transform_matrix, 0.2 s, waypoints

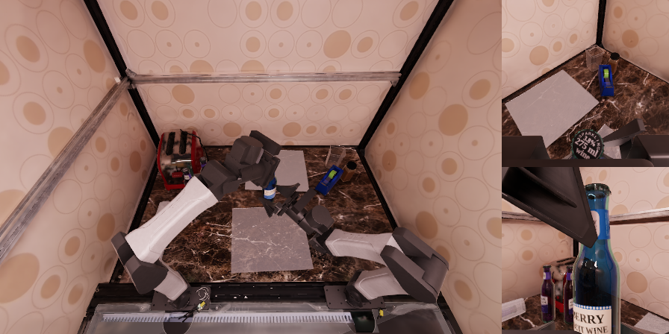R 297 -6 219, 68 70 21, 72 -69 1, 73. L 299 2 325, 61 -61 -51, -71 -71 0, 27. Camera -125 62 876, 64 -1 -77, -1 -100 0
right matrix: -0.153 0.720 0.678 0.297 -0.151 -0.694 0.704 -0.006 0.977 0.005 0.214 0.219; gripper: 0.073
left matrix: 0.363 -0.706 0.608 0.299 -0.361 -0.708 -0.607 0.002 0.859 0.001 -0.512 0.325; gripper: 0.027

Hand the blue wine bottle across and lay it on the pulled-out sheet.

right matrix: -0.165 0.722 0.672 0.304 -0.172 -0.692 0.701 -0.001 0.971 0.000 0.238 0.232; gripper: 0.050
left matrix: 0.366 -0.701 0.612 0.298 -0.357 -0.713 -0.604 0.003 0.860 0.003 -0.511 0.322; gripper: 0.000
